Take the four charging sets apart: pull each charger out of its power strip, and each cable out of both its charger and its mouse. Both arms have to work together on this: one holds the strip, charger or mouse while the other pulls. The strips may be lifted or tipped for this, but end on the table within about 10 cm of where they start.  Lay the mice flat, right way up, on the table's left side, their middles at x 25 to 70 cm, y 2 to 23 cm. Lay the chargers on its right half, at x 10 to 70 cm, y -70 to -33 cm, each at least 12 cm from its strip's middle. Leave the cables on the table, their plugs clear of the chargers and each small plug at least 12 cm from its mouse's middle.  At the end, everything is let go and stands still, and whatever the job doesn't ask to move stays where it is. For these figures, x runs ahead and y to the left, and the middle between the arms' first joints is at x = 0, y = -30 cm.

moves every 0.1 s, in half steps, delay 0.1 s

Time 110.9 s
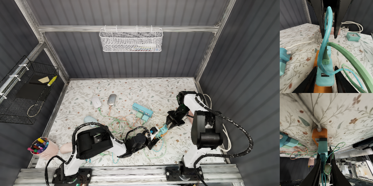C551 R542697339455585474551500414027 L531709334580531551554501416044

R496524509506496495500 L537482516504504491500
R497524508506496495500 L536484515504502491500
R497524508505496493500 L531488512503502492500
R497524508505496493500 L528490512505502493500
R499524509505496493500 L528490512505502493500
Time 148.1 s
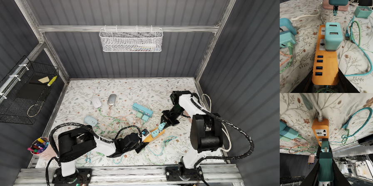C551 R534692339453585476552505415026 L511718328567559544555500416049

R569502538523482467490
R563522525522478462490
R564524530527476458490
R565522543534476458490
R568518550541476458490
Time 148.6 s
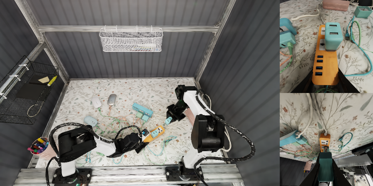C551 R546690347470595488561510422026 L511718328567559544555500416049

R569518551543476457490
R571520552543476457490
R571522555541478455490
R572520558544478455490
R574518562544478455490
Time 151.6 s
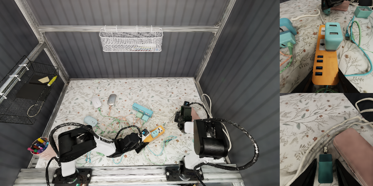C551 R575716370519571568596501472047 L511718328567559544555500416049

R506508499
R505496506506502499500
R503444502507502497500
R499400492
R489366480502502501500
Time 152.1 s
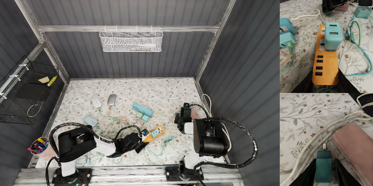C551 R575714369519571568596501472047 L511718328567559544555500416049

R482356477
R474410464479510512500
R467468450458516522500
R462508442444522527500
R459514437442524530500
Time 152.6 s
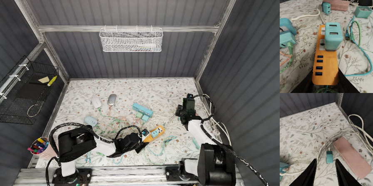C551 R570692368517573566594507468047 L511718328567559544555500416049

R454514433445526530500
R454508433447528531500
R450504436448526532500
R447500436450526533500
R445498435450526533500
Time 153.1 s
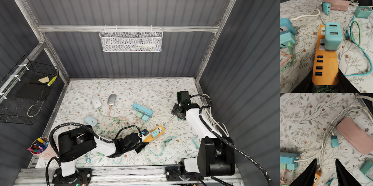C551 R562692362509591541587513452047 L511718328567559544555500416049

R444496434450526533500
R443492435450524533500
R441490434450524533500
R439486433450524533500
R439486433450524533500
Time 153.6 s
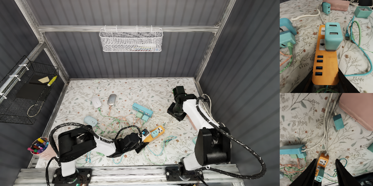C551 R552692356494598518576516437047 L511718328567559544555500416049

R439484433449524535500
R438482432447524534500
R438478432447522534500
R437476434447522534500
R439478433449522535500
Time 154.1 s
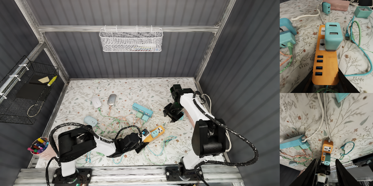C551 R543691350478597497564513425047 L511718328567559544555500416049

R441480434447522534500
R448496442458516525487
R457506450470510515487
R465512456479506510493
R473516462484504506500
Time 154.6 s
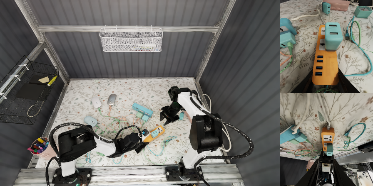C551 R535692344463591482555506417035 L511718328567559544555500416049

R480512469487504505500
R482508473490502503500
R484506474490500503500
R484506474490500503500
R484506474490500503500
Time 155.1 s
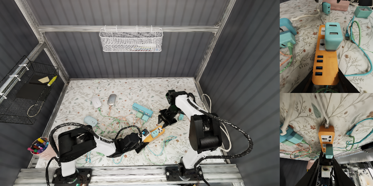C551 R532697342461590480554505416035 L511718328567559544555500416049

R485504472489500502500
R490498473489500502500
R493494475489500502500
R496494475489500502500
R494494474489500502500
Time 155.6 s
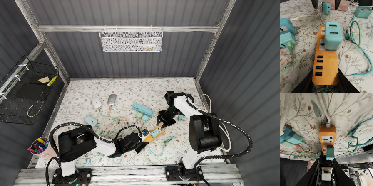C551 R531698341460590481553506416035 L511718328567559544555500416049

R495492472489500502500
R496492475490500500500
R498492479491500499500
R499494484494500498500
R501494491
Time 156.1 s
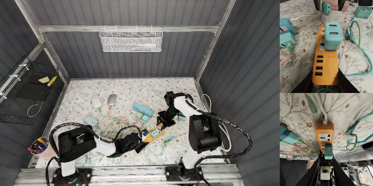C551 R530698339460589477553502415035 L511718328567559544555500416049

R502496497
R500496500
R500496503
hold
hold
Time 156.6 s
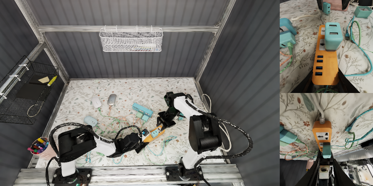C551 R530697338460588476553501415035 L511718328567559544555500416049

hold
R486522492500500503500
R469542481499500504500
R464552478
R465550488501500506500
R473542496
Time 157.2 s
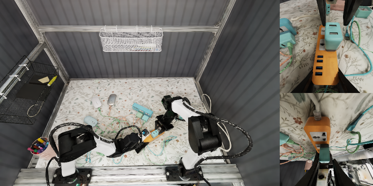C551 R526703333460588474554500416035 L511718328567559544554500416049

R479536502
R487526505
R491520509
R494514508
R495514507
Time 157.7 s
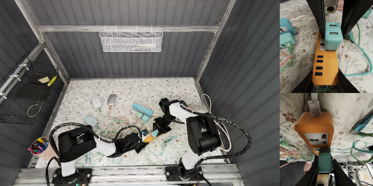C551 R524706333459588475554502416035 L511718328567559544554501416049

R497514505
R497514505
R498512503
R499510502
R500504500
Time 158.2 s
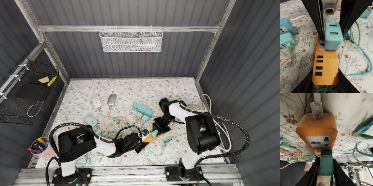C551 R524707333458587475554502416035 L511718328567559544554501416049

hold
R500500500500500500465
R500500500500500500465
R499500502502500501475
R500500500502500501475
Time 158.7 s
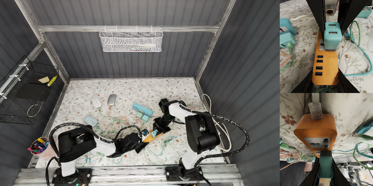C551 R524708333458587475553501415026 L511718328567559544554500416049

R500500500502500501475
hold
R500486500
R500474500
R500462500
R500450500
R500438500
R500428500
R498432499
R497438498 L497506498
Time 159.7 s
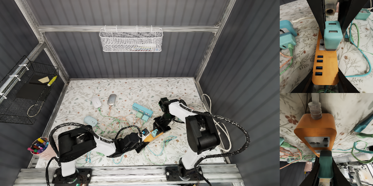C551 R524706334460588474554500416026 L512717329568558544555500416049

R493444495 L493510495
R493446495501500506490 L492512497498500506490
R492446497501502506490 L491512496498500506490
R492446497501502506490 L492512497498500506490
R492452494500502507490 L490516493497502508490
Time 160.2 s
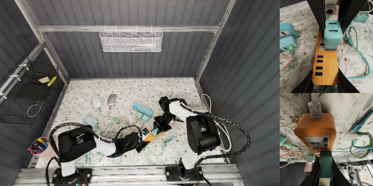C551 R525703334461589475554500416026 L512715329569556545555500416049

R490464493499502509490 L489522492496502509490
R503504492
R510532490490500493490
R511534495491500491490
R510530497494500491490
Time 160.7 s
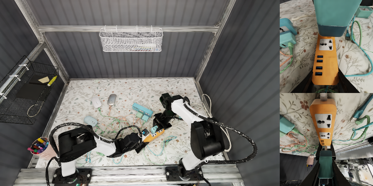C551 R522695334455586477553505415026 L511718328567559544555501416049

R509520501499500494490
R507510505
R504506508
R503502507
R501502506
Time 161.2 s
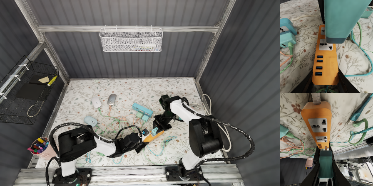C551 R523698333457587475553501415026 L511718328567559544555501416048

hold
hold
hold
hold
R522482510503498495490
R546466522506496492490
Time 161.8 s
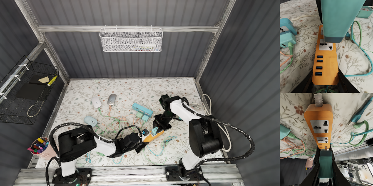C551 R524698333458587475553502415026 L511718328567559544555501416048

R547462523507496493490
R554470521516490484490
R555486509521484473490
R562490509528482466490 L501498498500502500523
R567486515535480464490 L501498498500502500523
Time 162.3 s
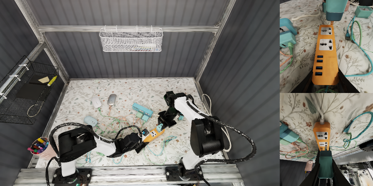C551 R532695338466592481555503417026 L511718328567560544555501416049

R572490519538480460490 L501498498500500500521
R573494522539480459490 L507494497
R577498527540482457490 L507494497
R576496531541482458490 L507494497
R577492537544482458490 L507494497
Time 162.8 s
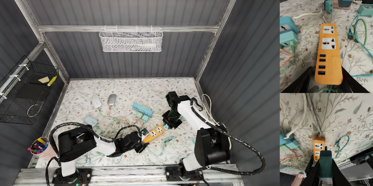C551 R545695340491600499566506425026 L510719329565561545556501417070

R577490539544482458490 L507494497
R576488541544482458490 L499478492
R577486544545482456490 L490464486
R576486546545482456490 L484448481
R576484546548482456490 L484434481502502494500
